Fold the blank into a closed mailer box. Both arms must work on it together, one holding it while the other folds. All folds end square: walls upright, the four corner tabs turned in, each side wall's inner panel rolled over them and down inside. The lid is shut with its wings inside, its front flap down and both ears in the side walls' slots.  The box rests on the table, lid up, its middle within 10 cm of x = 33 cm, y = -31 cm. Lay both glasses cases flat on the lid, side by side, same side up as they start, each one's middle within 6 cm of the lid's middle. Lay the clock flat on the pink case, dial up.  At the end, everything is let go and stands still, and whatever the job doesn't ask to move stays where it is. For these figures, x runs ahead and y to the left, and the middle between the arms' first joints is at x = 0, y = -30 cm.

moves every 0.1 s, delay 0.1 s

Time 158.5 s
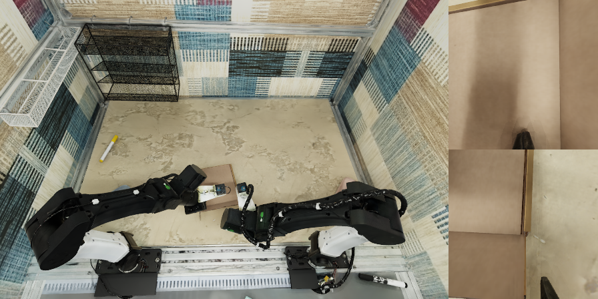C556 R525713327488580559597496524030 L492709336540586533520527406000

R500498501
R500498501
R500498501
R507500500500502498500
R515501499500504495500
R515491493500503496500
R512480487501503498500
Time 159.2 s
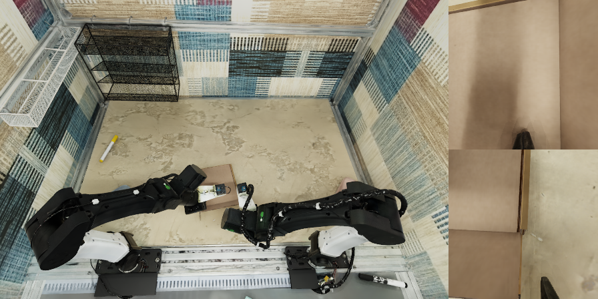C556 R526714327491581558597494524030 L492709336540586533520527406000

R502471484502501502500
R492466484502499505500
R494475492503501504500
R499484498503502502500
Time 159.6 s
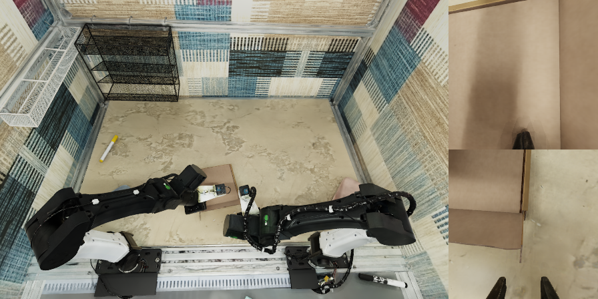C556 R526707321488581557597496526030 L492709336540586533520527406000

R502491501503503500500
R501492502503502500500
R499492502503502501500
R497492502503501502500
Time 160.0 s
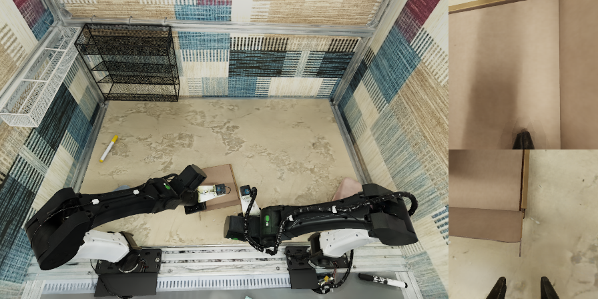C556 R527706321489581557597496525030 L492709336540586533520527406000

R497493502502501502500
R498495502
R499496501
R500498501
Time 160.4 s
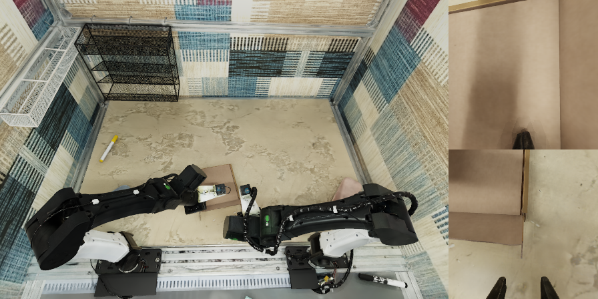C556 R526705321489580559597496524030 L492709336540586533520527406000

hold
hold
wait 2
L501491497496504500500
L502482493492507500500
